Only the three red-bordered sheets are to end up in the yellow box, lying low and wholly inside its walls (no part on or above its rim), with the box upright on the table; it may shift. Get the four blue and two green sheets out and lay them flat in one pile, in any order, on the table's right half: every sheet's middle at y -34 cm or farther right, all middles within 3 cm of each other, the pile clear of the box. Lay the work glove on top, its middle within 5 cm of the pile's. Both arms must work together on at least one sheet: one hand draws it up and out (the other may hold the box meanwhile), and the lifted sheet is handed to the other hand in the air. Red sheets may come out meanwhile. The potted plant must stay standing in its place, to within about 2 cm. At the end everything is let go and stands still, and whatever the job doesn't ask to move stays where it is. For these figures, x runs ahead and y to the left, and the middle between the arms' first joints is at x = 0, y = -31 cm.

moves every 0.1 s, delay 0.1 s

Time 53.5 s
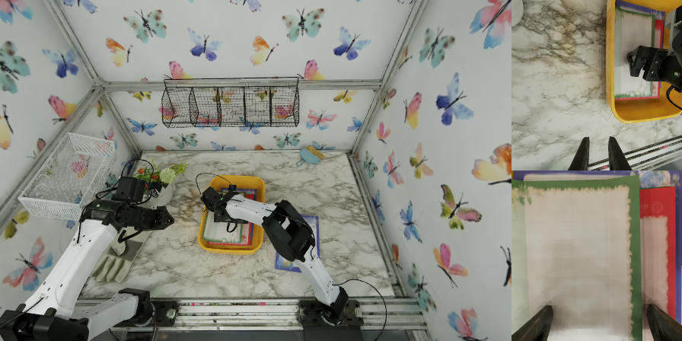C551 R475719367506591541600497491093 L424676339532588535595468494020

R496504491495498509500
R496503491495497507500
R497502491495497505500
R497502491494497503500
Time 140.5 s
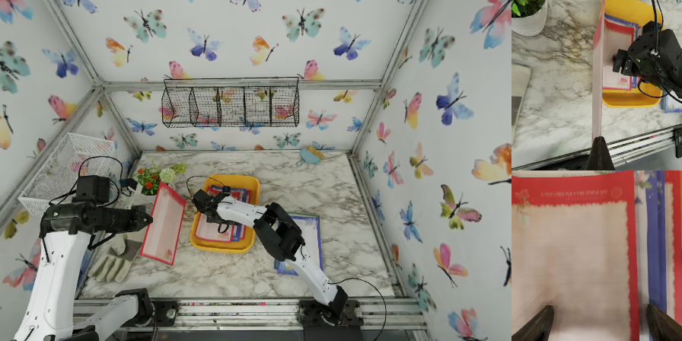C551 R467721367506591542599499486091 L416660331534584542593465494001

R495503491495496508500
R495502491494496505500
R495502491493496503500
R495502491493496503500
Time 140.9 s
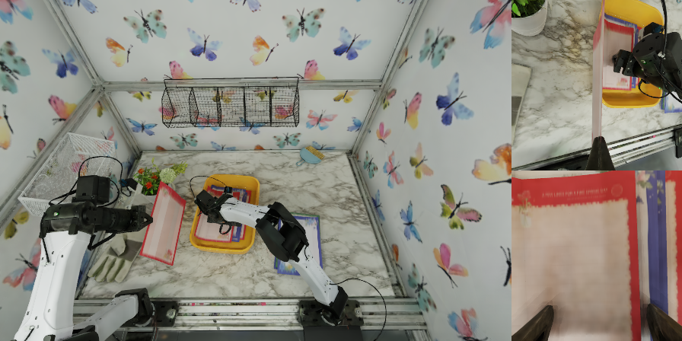C551 R467722367502590543599504486092 L416660331534584542593465494001

R495501491493496503500
R495501491493496503500
R495501491493496503500
R495502491493496503500
R495501491493496503500
R495501491493496503500
R495501491493496503500
R495502491493496503500
R495501491493496503500
R497501491494496505460
R498501491494496506460
R498502490494496507460
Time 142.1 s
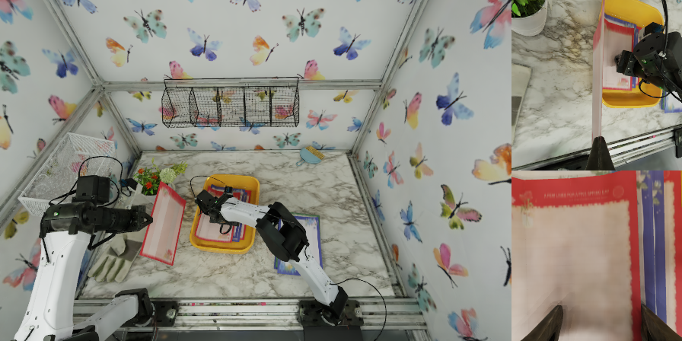C551 R468722367502590543599505486064 L416660331534584542593465494001

R496502490494496507460
R494502490493496506460
R495501489493495505476
R500499488493496503493
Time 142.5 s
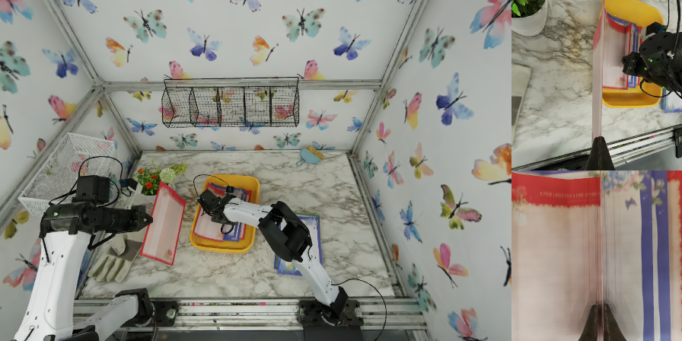C551 R467721368497590544599510486005 L416660331534584542593465494001

R501496488493496504500
R502493488493496504500
R503489488493496504500
R504485487494495505500
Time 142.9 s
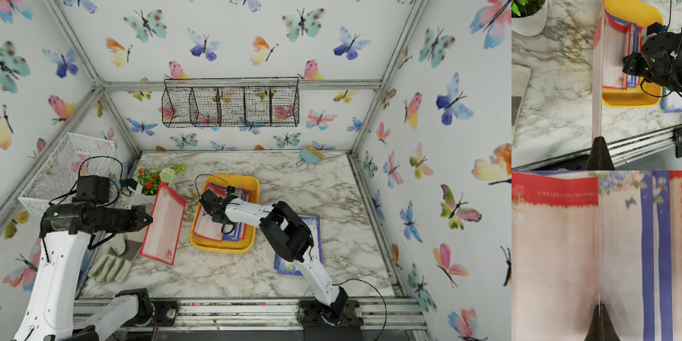C551 R467721368494590544598513486001 L416660331534584542593465494001

R505481487494496507500
R510466488495496514500
R513450490496496521500
R514435492498496527500
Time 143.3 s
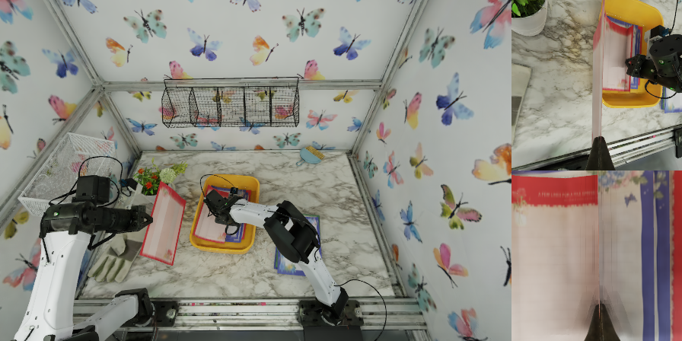C551 R471721365490591541598517487001 L416660331534584542593465494001

R508424497502496532500
R500416502507496535500
R489425506510496529500
R489423507512496530500
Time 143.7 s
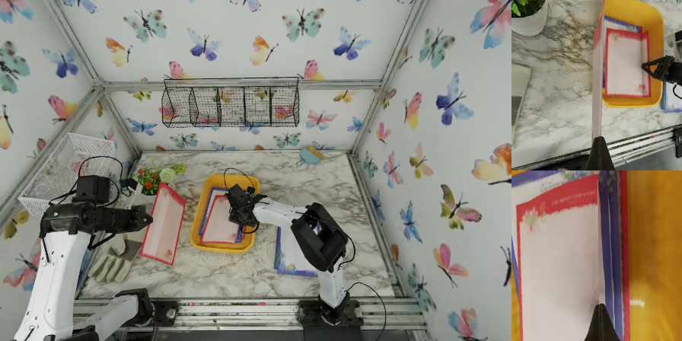C551 R481711360473590534592534483001 L416660331534584542593465494001

R493423506512496531500
R501418502511497534500
R497422507512498529500
R495418507513498530500
